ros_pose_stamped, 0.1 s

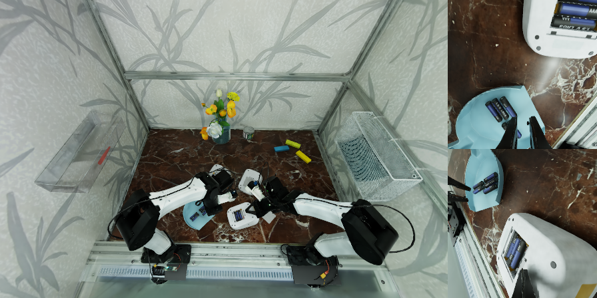R 170 -46 63, -1 71 -70, 54 -58 -61, 0. L 171 113 78, 0 -5 -100, -93 -38 2, 14. Camera -131 60 892, 62 1 -78, 1 -100 0
right_pose: {position: {x: 0.1704, y: -0.0463, z: 0.0628}, orientation: {x: -0.883, y: -0.263, z: -0.104, w: 0.374}}
right_gripper: {position: 0.0000}
left_pose: {position: {x: 0.1712, y: 0.1129, z: 0.0776}, orientation: {x: 0.830, y: -0.557, z: 0.014, w: 0.021}}
left_gripper: {position: 0.0139}

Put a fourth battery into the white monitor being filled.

right_pose: {position: {x: 0.1677, y: -0.0558, z: 0.0504}, orientation: {x: -0.899, y: -0.250, z: -0.090, w: 0.348}}
left_pose: {position: {x: 0.1759, y: 0.1468, z: 0.0586}, orientation: {x: 0.929, y: -0.370, z: -0.006, w: 0.002}}
left_gripper: {position: 0.0145}
